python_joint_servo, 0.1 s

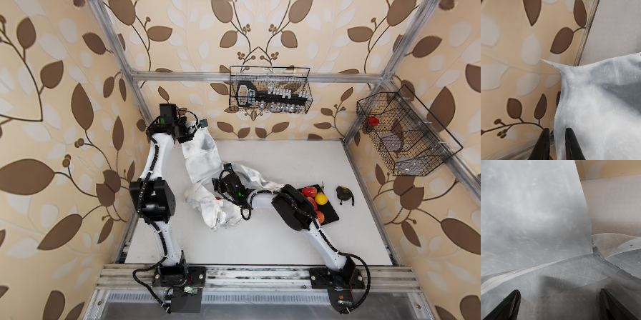R joints 51 144 94 26 14 25, 443 177 28, 75 54 -39, 44 -84 -31, 73. L joints 4 115 117 -43 17 76, 552 296 266, 73 -24 -64, -68 -27 -68, 13. Camera -122 69 890, 62 0 -78, 1 -100 0
right.servo_j([0.888, 2.519, 1.648, 0.455, 0.245, 0.439])
right.gripper.move(0.073)
left.servo_j([0.078, 2.005, 2.035, -0.756, 0.299, 1.333])
left.gripper.move(0.013)

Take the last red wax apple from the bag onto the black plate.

right.servo_j([0.909, 2.514, 1.650, 0.392, 0.245, 0.772])
left.servo_j([0.081, 2.003, 2.022, -0.764, 0.347, 1.368])
left.gripper.move(0.000)
